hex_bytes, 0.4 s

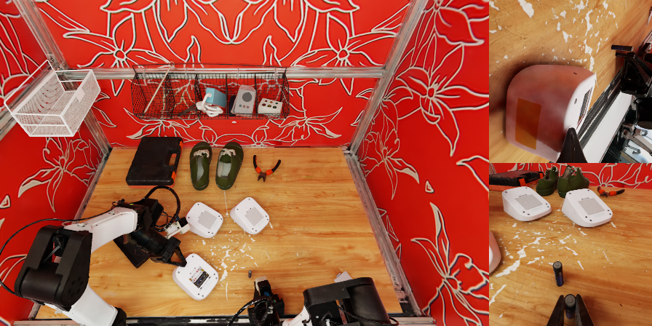R 44 837 243, -23 30 93, 97 0 25, 9. L -192 806 301, 66 70 -27, 66 -71 -25, 0. Camera 873, 0 75 67, 100 0 0

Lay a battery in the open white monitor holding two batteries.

8D58037BF8057ED7A7FFF800800800800800800FFF
